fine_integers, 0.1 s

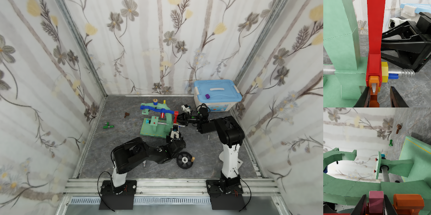R 394 -43 135, 8 100 -2, 12 -3 -99, 23. L 310 -34 117, 96 -17 -24, -16 -99 5, 28. Camera -126 60 897, 63 0 -78, 0 -100 0
39424,-4251,13525,-15891,-390,-1558,2336,31005,-3425,11729,23606,-1463,18463,2842

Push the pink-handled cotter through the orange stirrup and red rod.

40363,-4753,13434,-15920,105,-1762,2297,30806,-2729,10259,24254,-1897,18229,2802
